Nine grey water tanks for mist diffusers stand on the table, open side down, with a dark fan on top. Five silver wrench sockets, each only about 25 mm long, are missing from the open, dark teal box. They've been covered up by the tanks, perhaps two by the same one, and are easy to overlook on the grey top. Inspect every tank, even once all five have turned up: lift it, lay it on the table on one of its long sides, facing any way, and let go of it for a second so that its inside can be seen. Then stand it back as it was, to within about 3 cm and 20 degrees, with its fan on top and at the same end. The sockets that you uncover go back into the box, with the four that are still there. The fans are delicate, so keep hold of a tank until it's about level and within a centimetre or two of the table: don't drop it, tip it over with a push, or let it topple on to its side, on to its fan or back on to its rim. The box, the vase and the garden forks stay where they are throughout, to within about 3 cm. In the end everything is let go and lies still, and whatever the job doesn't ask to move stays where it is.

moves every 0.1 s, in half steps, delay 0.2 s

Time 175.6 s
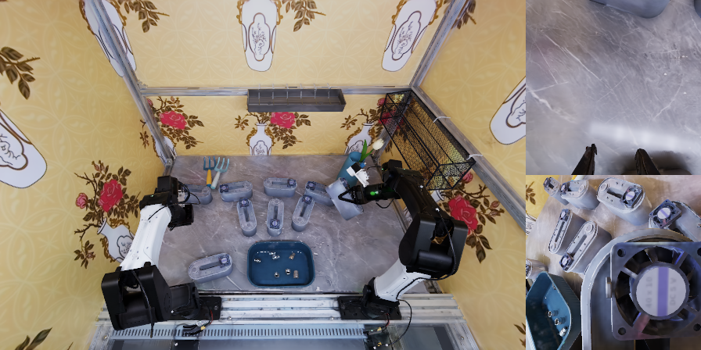C550 R574679367421554529561567541024 L425687351495595530598499519032

R519538490481538572490
R521548490481536572490
R523556490483530566490
R525562489486526560490
R523552492495522547490
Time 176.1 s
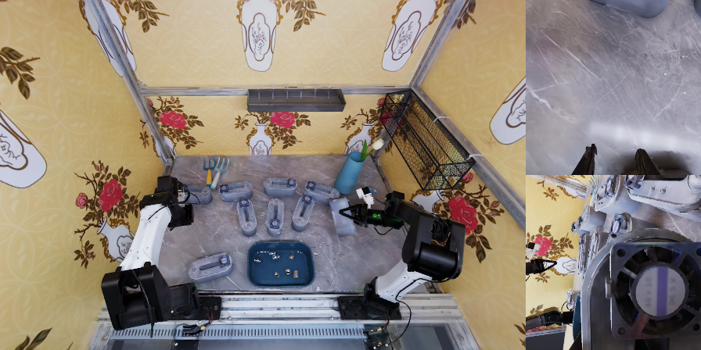C550 R576694361414531540537592509024 L425687351495595530598499519032

R521544492500520536490
R516530498506514523490
R517522506511508513490
R513516511511504507490
R511520507506504501490
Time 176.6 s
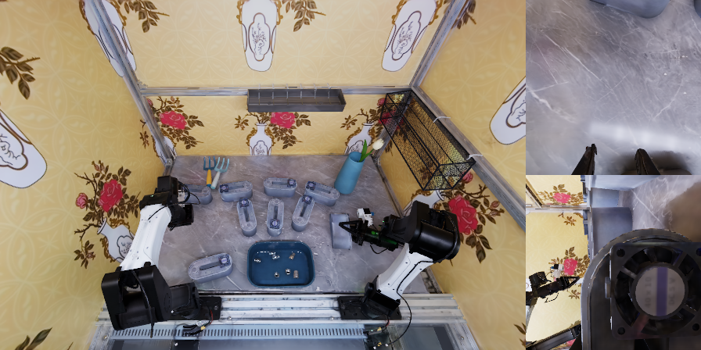C550 R578706357413516547516599496024 L425687351495595530598499519032

R511518505
R511516505501502494490
R511516505501502492516
R510516503501502492516
R510516503501502492514
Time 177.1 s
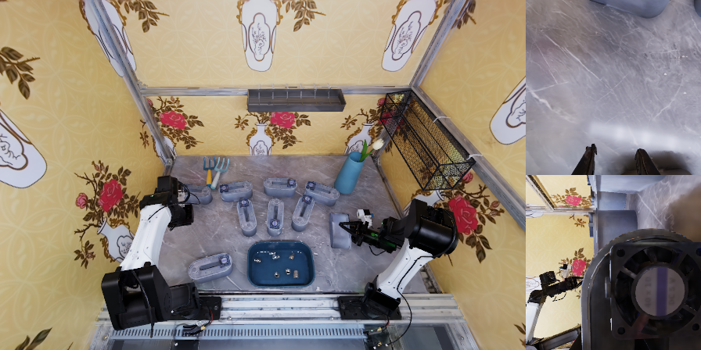C550 R579706357413510548511599498025 L425687351495595530598499519032

R510516503501502490500
R510518503501502488500
R510516503501502490500
R526514499501510490500
R544510496499518490500
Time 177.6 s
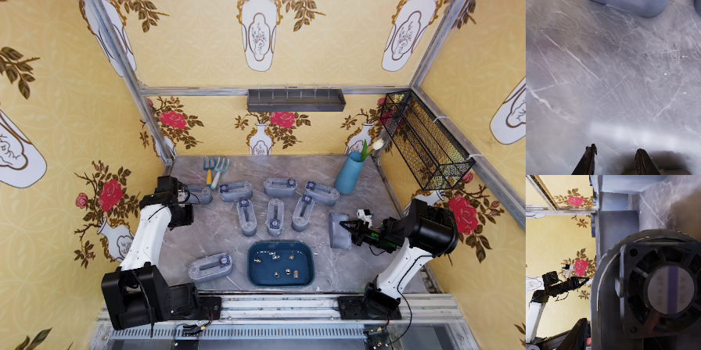C550 R579706357413509548510600498038 L425687351495595530598499519032

R555508490499524492500
R553500489499524494500
R539494490501520494500
R529492491503514494500
R518488496504508498500
